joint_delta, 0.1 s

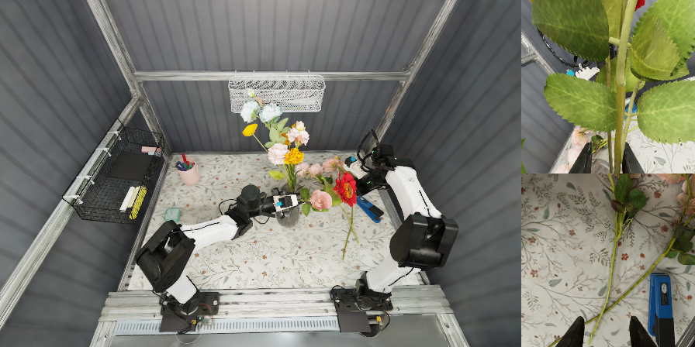R joints -10 95 86 -64 -13 -37, 367 -330 180, 32 19 -93, 48 -88 -1, 38. L joints -44 92 50 43 33 31, 272 -85 267, 22 -97 0, -84 -19 -51, 22. Camera -123 56 894, 63 -1 -78, -2 -100 0

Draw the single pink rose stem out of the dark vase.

R447401522453324373502 L500515502502491504489
